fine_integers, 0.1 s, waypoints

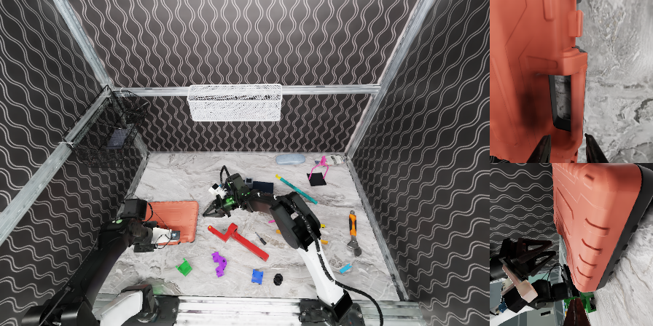R 321 147 87, -31 91 -29, 10 -27 -96, 0. L 214 323 91, 27 1 -96, -96 -6 -27, 33. Camera -82 -44 870, 66 4 -75, 3 -100 -3
32060,14657,8746,-18440,-3151,2225,0,21391,32295,9058,-21384,20118,-2809,3300

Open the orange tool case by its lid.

31979,15661,7743,-18201,-3218,2268,0,20650,32427,8385,-21343,20114,-2666,3240
